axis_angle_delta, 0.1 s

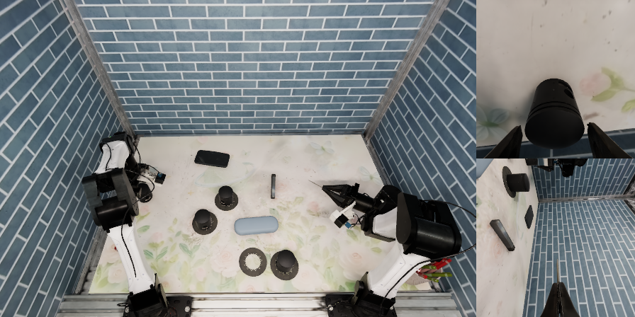R 335 -246 159, 48 88 0, 1 0 100, 2. L 406 439 71, -1 0 -100, -99 12 1, 67. Camera -130 62 889, 64 0 -77, -1 -100 0

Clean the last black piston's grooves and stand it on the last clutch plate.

right gripper: 0.0
left position: 0.0 0.0 0.2; rotation: 0.11 -0.30 -0.95 0.3; gripper: 6.3
